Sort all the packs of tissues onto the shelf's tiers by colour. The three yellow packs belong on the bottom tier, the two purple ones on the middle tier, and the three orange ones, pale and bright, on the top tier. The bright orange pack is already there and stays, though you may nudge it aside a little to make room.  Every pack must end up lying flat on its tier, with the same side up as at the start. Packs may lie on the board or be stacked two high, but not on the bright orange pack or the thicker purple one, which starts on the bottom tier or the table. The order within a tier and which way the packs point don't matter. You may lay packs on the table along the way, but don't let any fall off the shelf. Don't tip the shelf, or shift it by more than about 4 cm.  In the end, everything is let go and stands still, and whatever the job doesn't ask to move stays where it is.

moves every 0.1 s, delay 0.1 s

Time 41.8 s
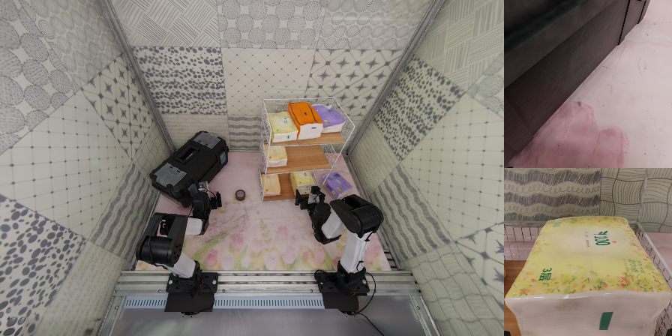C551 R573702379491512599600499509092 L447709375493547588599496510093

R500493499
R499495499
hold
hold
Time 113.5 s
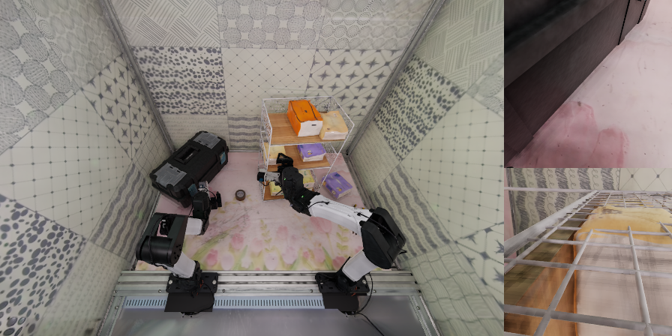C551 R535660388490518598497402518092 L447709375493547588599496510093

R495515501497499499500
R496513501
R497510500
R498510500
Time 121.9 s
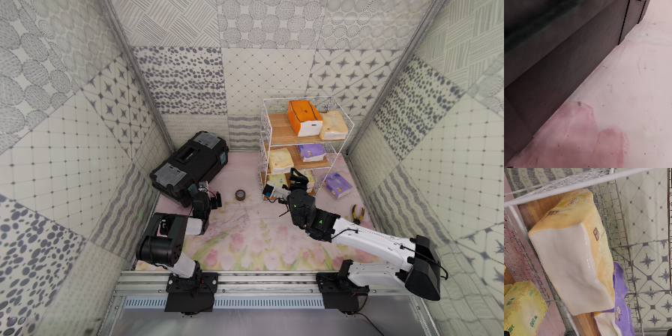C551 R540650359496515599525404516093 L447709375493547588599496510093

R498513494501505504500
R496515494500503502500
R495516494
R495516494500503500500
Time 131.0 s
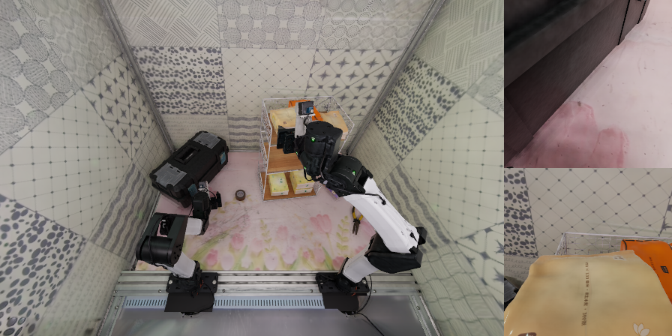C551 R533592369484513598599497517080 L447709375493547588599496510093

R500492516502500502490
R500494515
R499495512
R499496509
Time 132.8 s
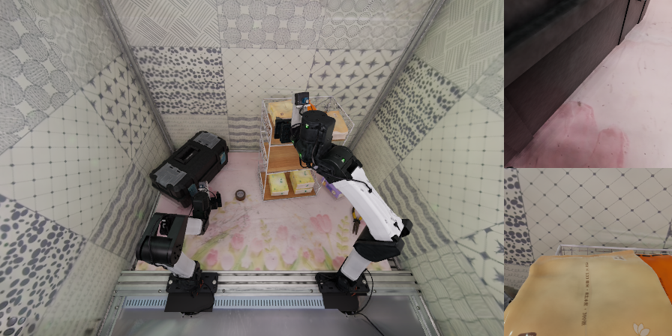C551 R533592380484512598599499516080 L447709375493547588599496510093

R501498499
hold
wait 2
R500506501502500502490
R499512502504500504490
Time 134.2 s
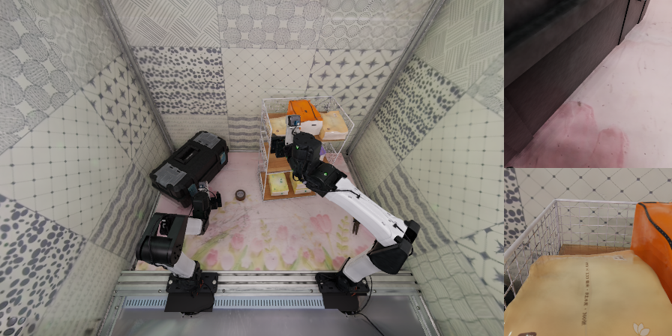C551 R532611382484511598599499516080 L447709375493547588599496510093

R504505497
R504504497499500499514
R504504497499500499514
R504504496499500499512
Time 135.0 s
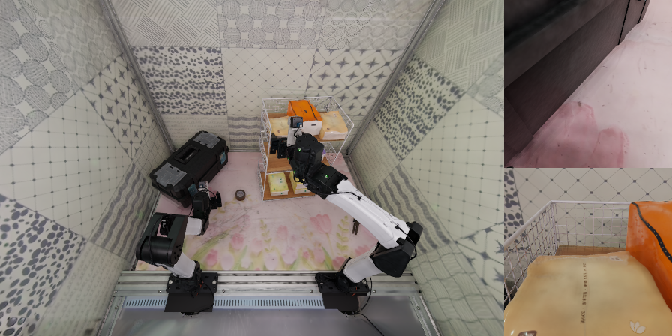C551 R533612382485510598599500515092 L447709375493547588599496510093

R505503486498501498500
R504502487
R502500486
R502503487
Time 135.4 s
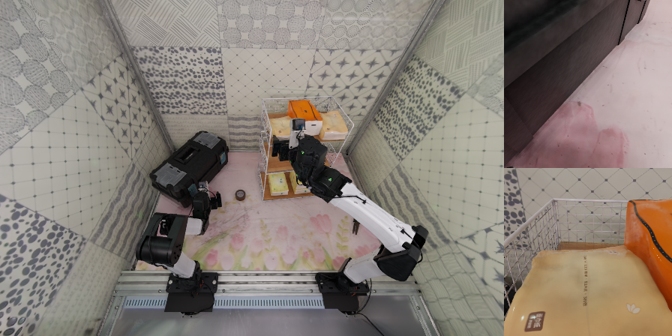C551 R534611378483510598599500517092 L447709375493547588599496510093

R502506487498502498500
R502505491
R503504492
R503503493
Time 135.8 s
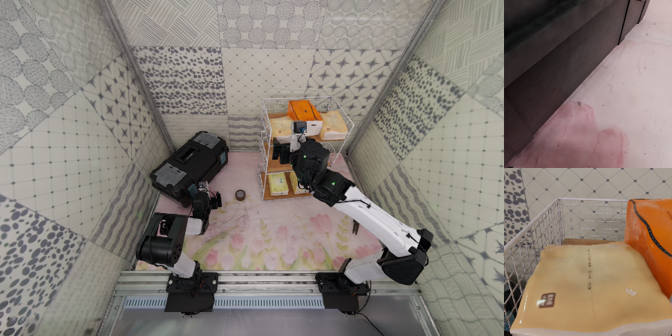C551 R534611375483510598599499517092 L447709375493547588599496510093

R502504491
R501503490499501499500
R502503491
R502504494
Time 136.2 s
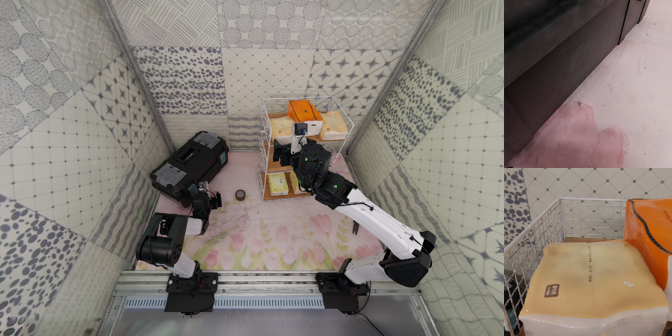C551 R534611372483510598598499518092 L447709375493547588599496510093

R502504497
R501505499
R500505500
R500504499
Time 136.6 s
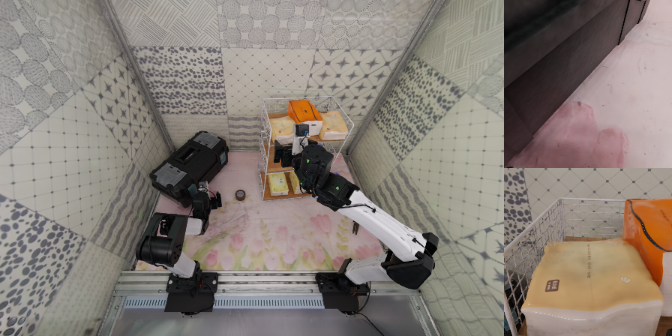C551 R535610371483510598598499518092 L447709375493547588599496510093

R500504500
R500504500
R500503501
R500503501
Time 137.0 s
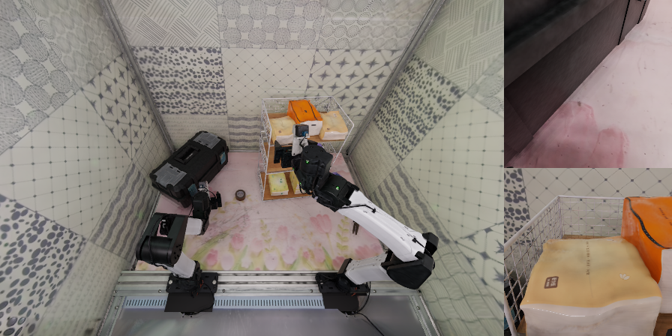C551 R535611371484510598599499516092 L447709375493547588599496510093

R499502501
R498501501
R498501500
R498501501
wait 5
R503500486
R507500471499501500500
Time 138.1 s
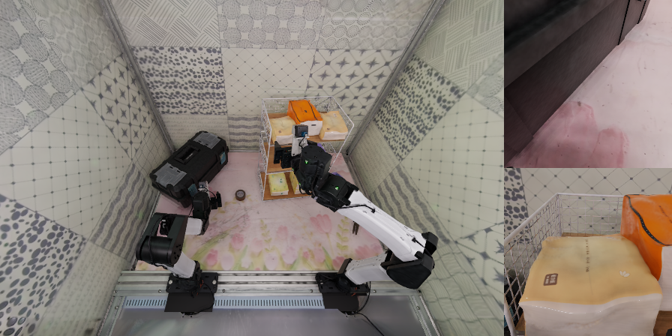C551 R535611371484511598599498516092 L447709375493547588599496510093

R510499464
R524506469498500501500
R536515480497500502500
R535522488496500502500
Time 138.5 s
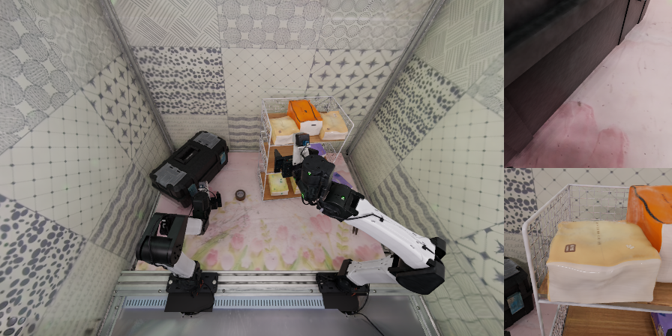C551 R536613361482513598598498518092 L447709375493547588599496510093

R533526494495499501500
R529528497495497501500
R530532498495496500500
R531531498495496501500
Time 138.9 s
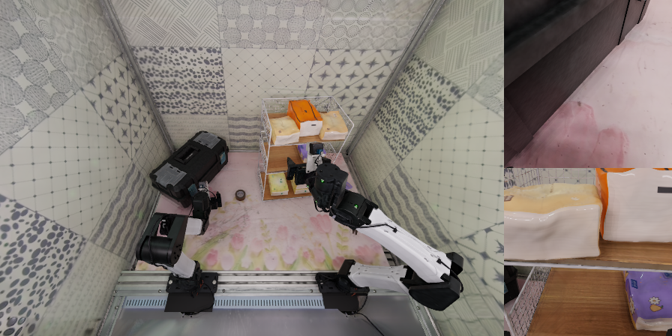C551 R548623360485518597599498515092 L447709375493547588599496510093

R530528497496495501500
R529527497496495501500
R517518496497495501500
R516518496498494501500
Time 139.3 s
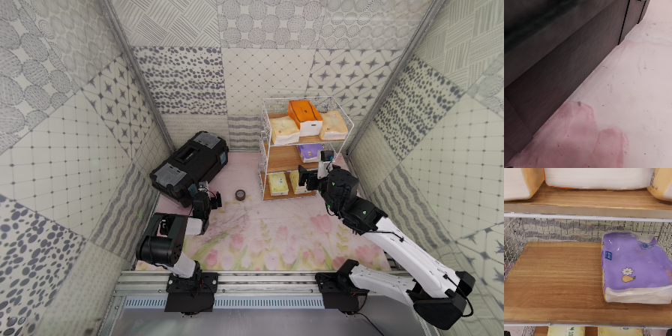C551 R560633361486524596599499514092 L447709375493547588599496510093

R518521497498494501500
R526528497497495500500
R528525498498495500500
R525522498499494500500
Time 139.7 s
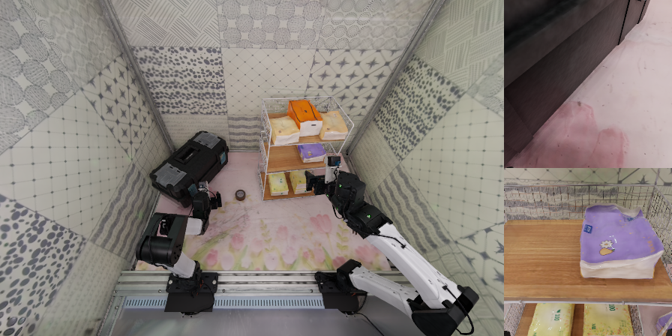C551 R569642361486530594599500514092 L447709375493547588599496510093

R524522499500493500500
R523522500500492500500
R523521501501492500500
R522520502502492500500
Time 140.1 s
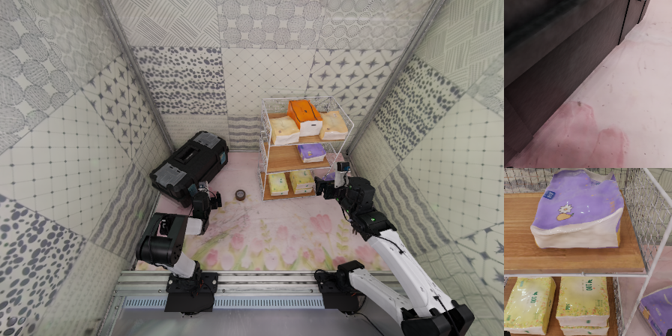C551 R581653362488536593599501513092 L447709375493547588599496510093

R510509501503491499500
R510508502504491499500
R514508504504492499500
R524518505503494499500
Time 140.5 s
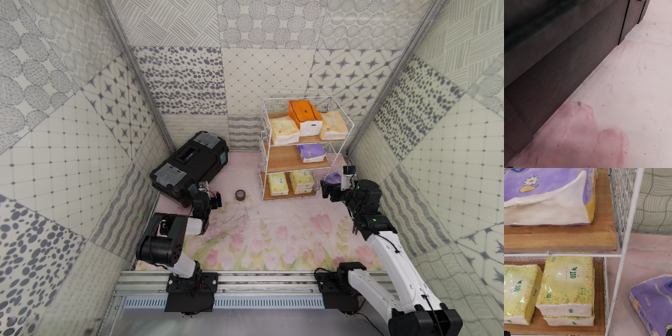C551 R589659363486538592599502514092 L447709375493547588599496510093

R516515504502494498500
R514514505502493498500
R516513506503493498500
R525518508502495498500
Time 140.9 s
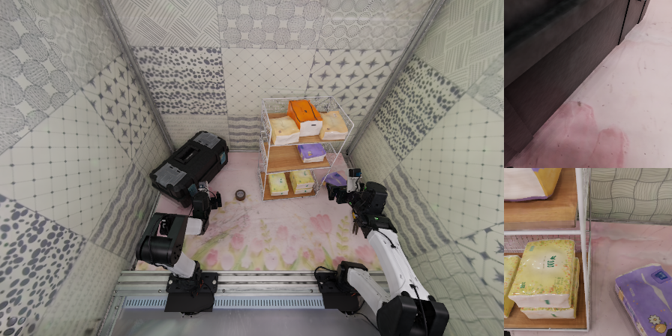C551 R598667364486540591599503514092 L447709375493547588599496510093

R519516506502495498500
R516515506502494498500
R518514507503494498500
R526520508502495498500
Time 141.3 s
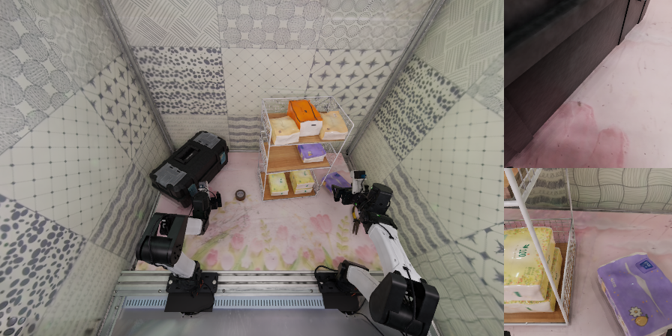C551 R606674366487543589599504513092 L447709375493547588599496510093

R520517506501495498500
R518517505501494498500
R518517505502493498500
R525522506501494499500
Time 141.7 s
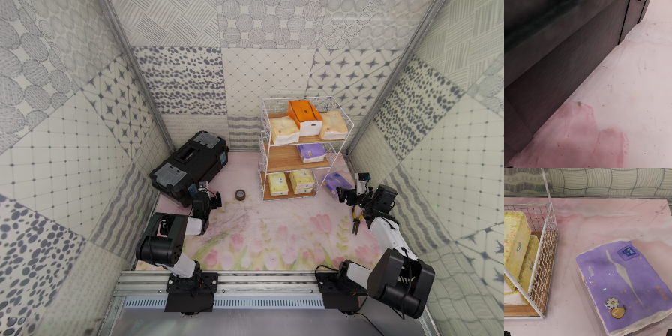C551 R615682368487546588599506512092 L447709375493547588599496510093

R518515505501494499500
R515512506502493500500
R513506508503492500500
R517506509503493500500
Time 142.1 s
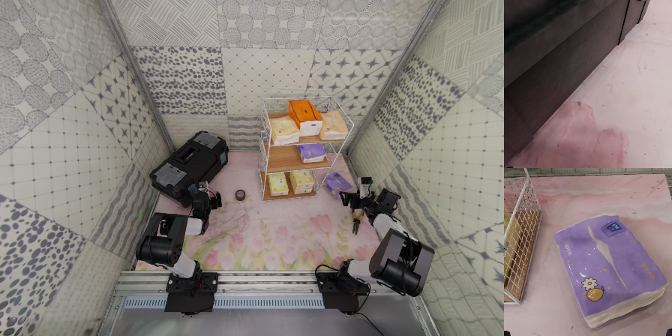C551 R623693369485551585599509512092 L447709375493547588599496510093

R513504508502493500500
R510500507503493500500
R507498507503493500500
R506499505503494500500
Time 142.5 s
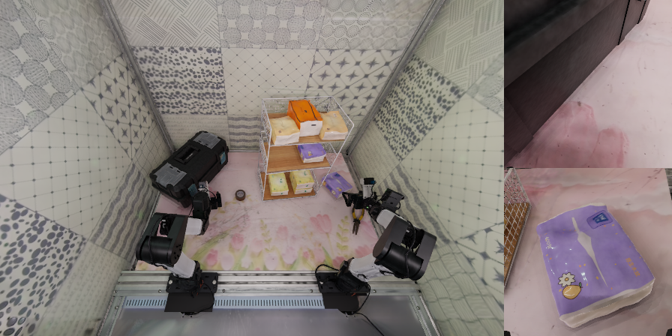C551 R628697371482552583598511514092 L447709375493547588599496510093

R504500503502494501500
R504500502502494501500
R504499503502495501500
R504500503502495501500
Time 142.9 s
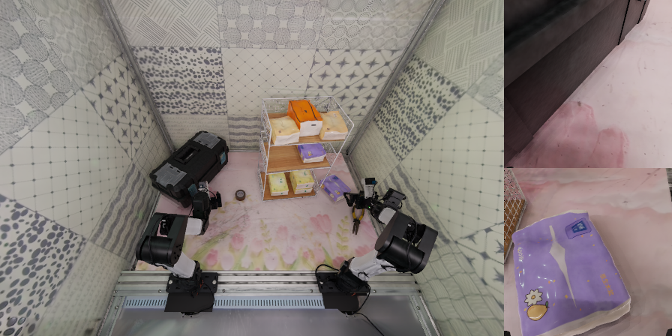C551 R630699372480553583598512516092 L447709375493547588599496510093

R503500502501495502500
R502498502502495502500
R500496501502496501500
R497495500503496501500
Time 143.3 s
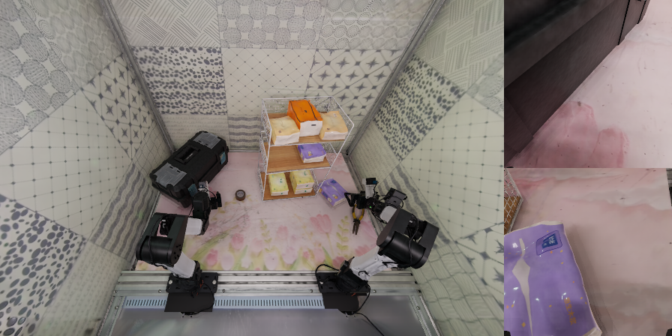C551 R632701373479553582598513517092 L447709375493547588599496510093

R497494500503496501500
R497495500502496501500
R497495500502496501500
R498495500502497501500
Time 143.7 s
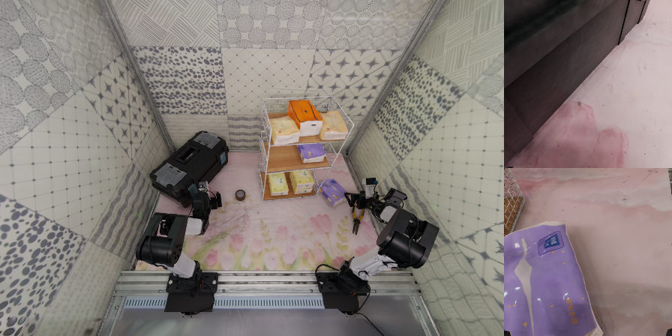C551 R632700373477553582597513518092 L447709375493547588599496510093

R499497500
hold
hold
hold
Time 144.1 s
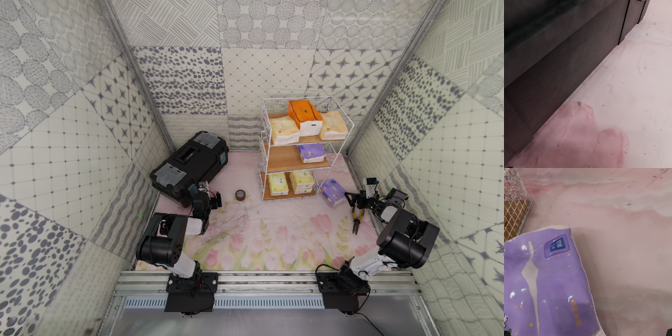C551 R631699373475551582597514521092 L447709375493547588599496510093

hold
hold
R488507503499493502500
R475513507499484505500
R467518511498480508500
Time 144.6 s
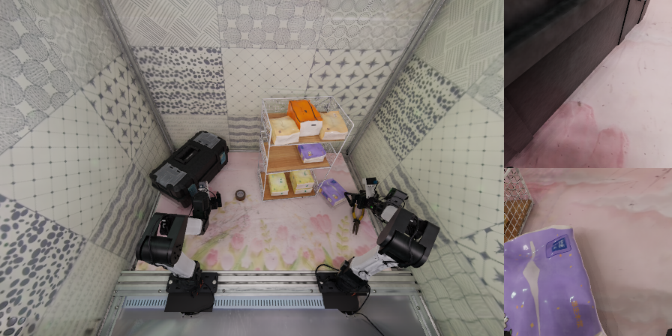C551 R631700373473551581596515523092 L447709375493547588599496510093

R462520512497479509500
R465514511497484508500
R470509509497489508500
R477503503498494506500
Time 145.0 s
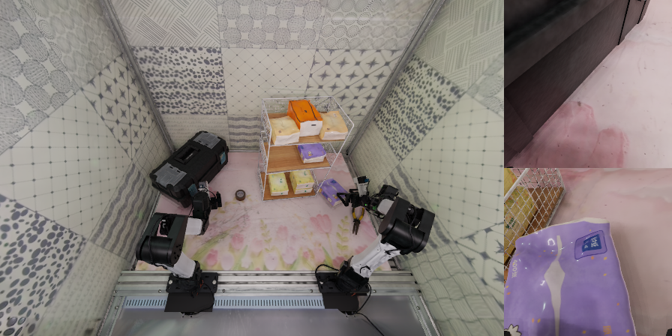C551 R623706377455551574589523538092 L447709375493547588599496510093

R481500498499497505500
R485500496500500502500
R487501495502501499500
R489504496505502492500
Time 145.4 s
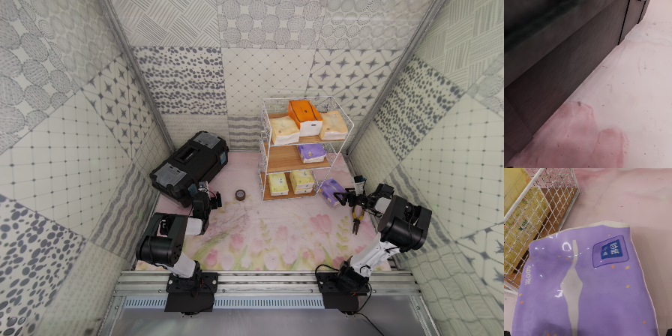C551 R619707378451550572587526541092 L447709375493547588599496510093

R494503499509502484500
R496505501509502483500
R498508500507502484500
R498512499504502487500
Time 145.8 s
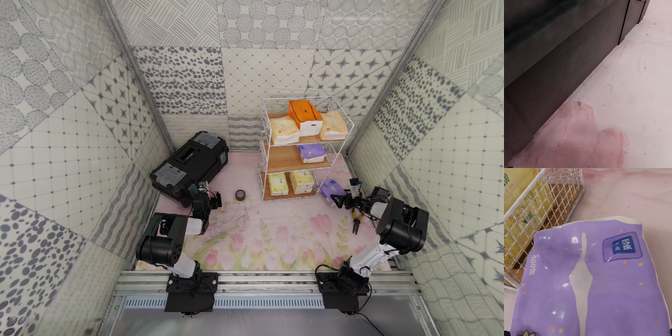C551 R616709377455548575589516543092 L447709375493547588599496510093

R498515496502503489500
R498518494500503490500
R498521493498503490500
R498524492496504491500
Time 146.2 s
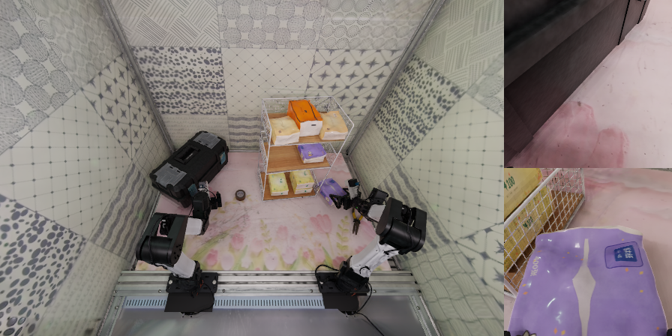C551 R615708378457544578589507545092 L447709375493547588599496510093

R497527490494504491500
R499526490493504493500
R500524490493504495500
R500522490492504497500
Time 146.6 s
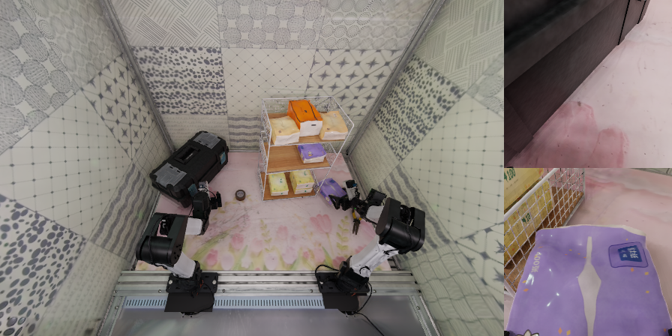C551 R615709378459545579589501546093 L447709375493547588599496510093

R500522490492504497500
R499522490492504498500
R499521490492504499500
R499520491492504499500
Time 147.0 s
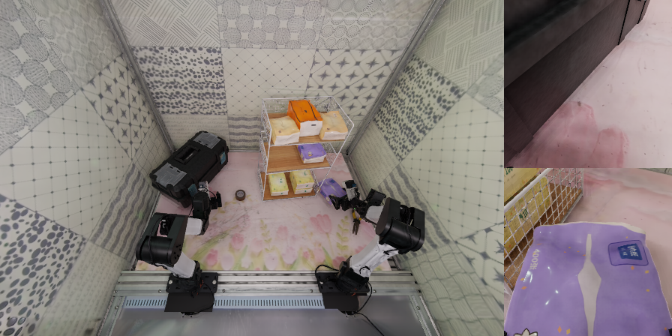C551 R615710378460545580589498545093 L447709375493547588599496510093

R499518491492503500500
R499516492493503501500
R499514492494502501500
R498512493494502502500
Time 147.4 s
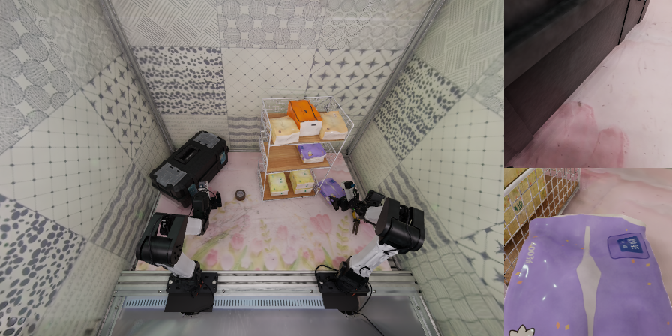C551 R615712378463548580590497543093 L447709375493547588599496510093

R498509494495501502500
R497507495496500502500
R497505496497500502500
R497503497498499502500
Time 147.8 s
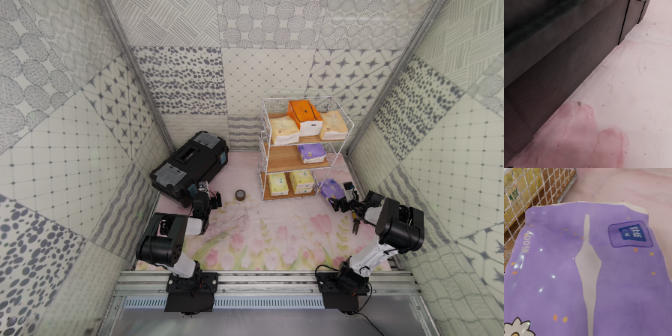C551 R615714377465550579591498542093 L447709375493547588599496510093

R497501498
R497499500
R498497501
R499496502
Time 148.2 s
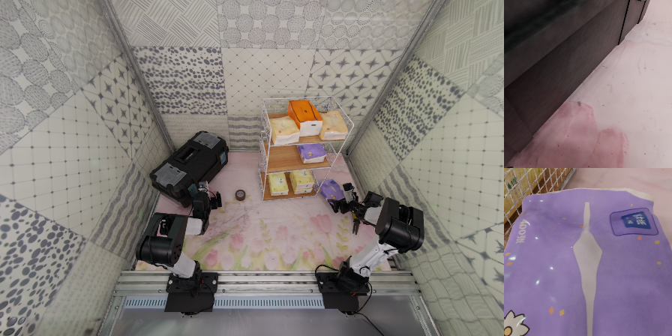C551 R615716375464553577591501541093 L447709375493547588599496510093

R500495503
R500493504503499500500
R500493504503499500500
R501492504504499500500
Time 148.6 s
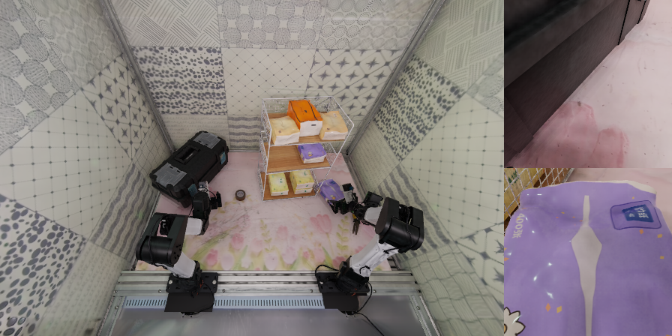C551 R615717375464554576591502541093 L447709375493547588599496510093

R501492505504499499500
R501492505504499499500
R501492505504499499500
R501492505504499499500
R501492505504499499460
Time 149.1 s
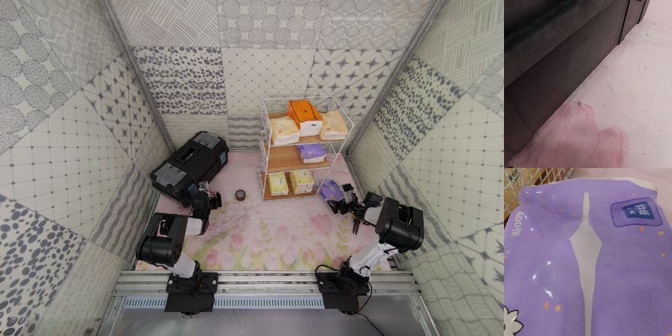C551 R615717374464554576591503541093 L447709375493547588599496510093

R501492505504499499460
R501492505504500499460
R502493505504500499460
R502493504503500499460
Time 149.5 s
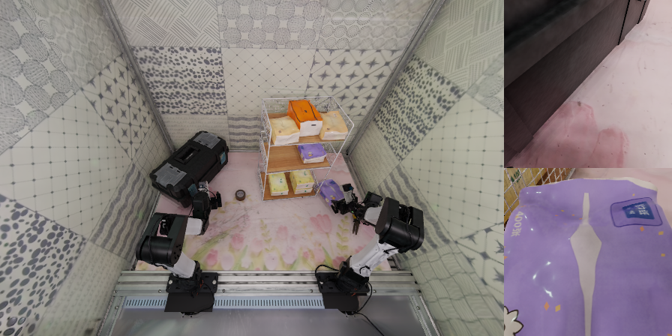C551 R615717375463554576591503542085 L447709375493547588599496510093

R501494503503500499460
R506490494499504501490
R512485486497509502490
R512470475496513503490
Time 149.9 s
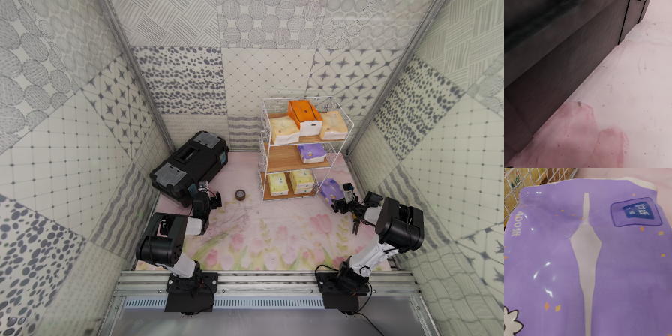C551 R615715375464553577591503541085 L447709375493547588599496510093

R512457468495517503490
R508451464495518502490
R505452462494519502490
R501458459493517503490
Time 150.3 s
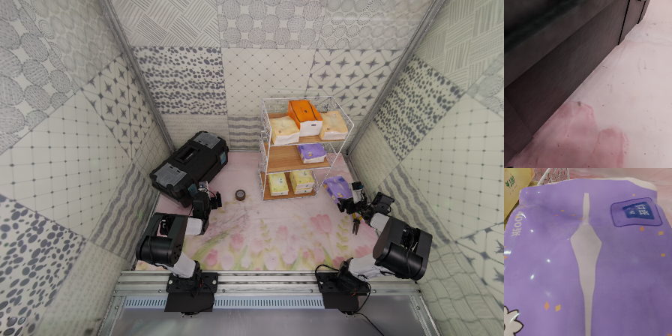C551 R617699367473550582595502530085 L447709375493547588599496510093

R498462458492514504490
R495463459493511505490
R493459461494509504490
R494451464496509502490
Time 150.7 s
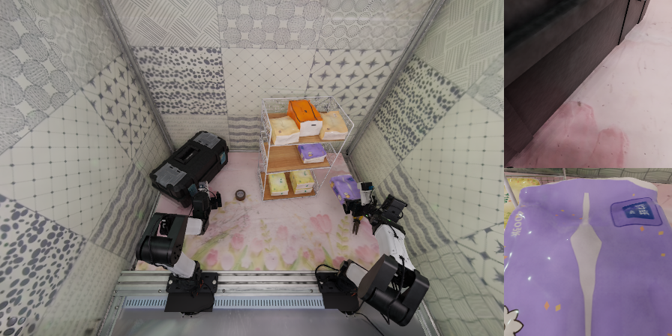C551 R615683356481549585598504520085 L447709375493547588599496510093

R495446465498510501490
R491450468498512501490
R488456471497515501490
R480467478497516500490
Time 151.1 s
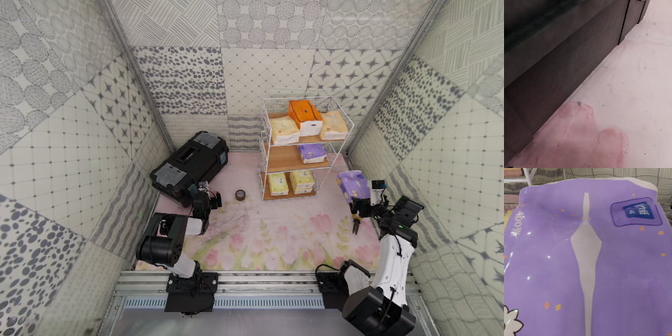C551 R612665348487546588599503513085 L447709375493547588599496510093

R474474484497517499490
R472481489498517498490
R478483491499519498490
R493483494501520498490
